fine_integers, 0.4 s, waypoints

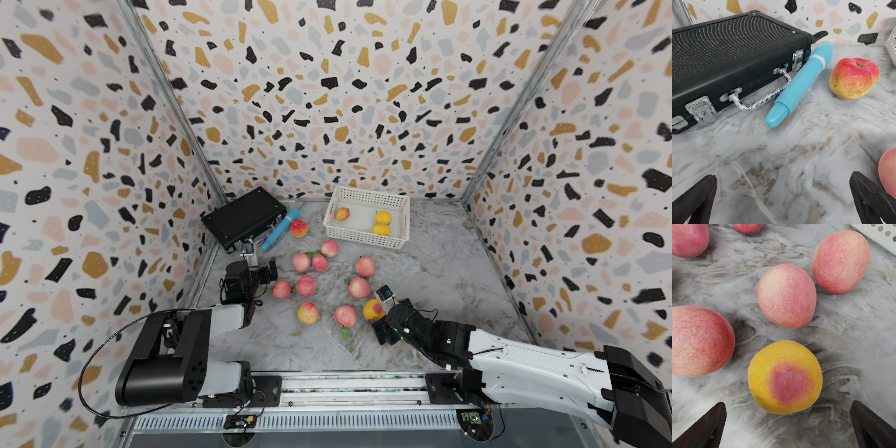R 181 -93 83, 60 33 -73, 54 -84 5, 89. L 365 316 81, 91 2 -42, 5 -100 5, 94. Camera -57 65 790, 64 -2 -77, -1 -100 2
18138,-9254,8281,-26637,-8102,-10728,8937,36532,31631,8082,26292,1031,16873,9440

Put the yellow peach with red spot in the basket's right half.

20382,-7732,3628,-26359,-8031,-10973,8952,36537,31634,8093,26289,1031,16879,9440
